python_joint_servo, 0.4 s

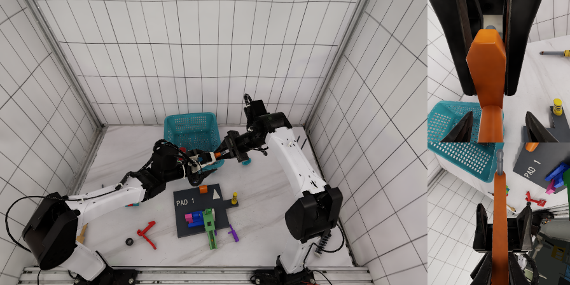R joints 16 101 106 -74 -50 83, 322 -75 295, -1 80 -60, -83 -34 -44, 16. L joints -41 90 59 13 18 34, 335 -51 237, 48 -82 -31, -84 -32 -43, 57. Camera -123 -60 886, 65 0 -76, 0 -100 0
right.servo_j([0.287, 1.763, 1.858, -1.300, -0.871, 1.440])
right.gripper.move(0.016)
left.servo_j([-0.714, 1.574, 1.032, 0.221, 0.313, 0.585])
left.gripper.move(0.057)

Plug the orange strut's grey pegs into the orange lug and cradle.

right.gripper.move(0.000)
left.servo_j([-0.717, 1.587, 1.052, 0.248, 0.310, 0.576])
